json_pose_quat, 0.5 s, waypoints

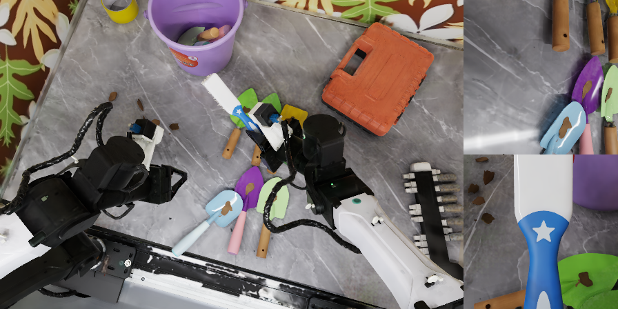R 347 7 125, 39 77 -50, 89 -45 0, 22. L 205 144 137, 39 -44 -81, 5 -87 50, 46. Camera 146 3 756, 21 6 -98, 25 -97 0
{"right": {"position": [0.347, 0.007, 0.125], "rotation": [0.261, -0.738, -0.453, -0.426], "gripper": 0.022}, "left": {"position": [0.205, 0.144, 0.137], "rotation": [0.249, 0.947, 0.074, 0.188], "gripper": 0.046}}

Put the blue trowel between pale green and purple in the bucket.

{"right": {"rotation": [0.261, -0.738, -0.453, -0.427], "gripper": 0.000}, "left": {"position": [0.099, 0.125, 0.089], "rotation": [0.161, 0.906, -0.201, 0.337], "gripper": 0.047}}
